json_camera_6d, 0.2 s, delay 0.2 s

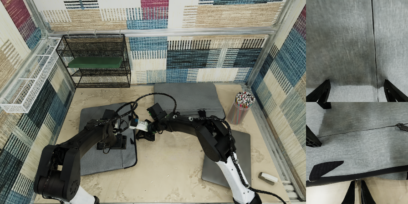R -76 178 962, -73 46 51, 0 -74 67, 10. L -188 217 906, 5 50 87, 100 -3 -4, 88. Camera 876, -3 -64 -77
{"right": {"position": [-0.076, 0.178, 0.962], "rotation": [-0.686, -0.484, -0.543, -0.005, -0.744, 0.669], "gripper": 0.010}, "left": {"position": [-0.188, 0.217, 0.906], "rotation": [-0.004, -0.867, 0.499, 0.999, -0.028, -0.041], "gripper": 0.088}}

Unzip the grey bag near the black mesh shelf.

{"right": {"position": [-0.076, 0.166, 0.972], "rotation": [-0.684, -0.498, -0.532, 0.042, -0.755, 0.654], "gripper": 0.000}, "left": {"position": [-0.194, 0.239, 0.901], "rotation": [0.002, -0.820, 0.573, 1.000, -0.016, -0.025], "gripper": 0.088}}
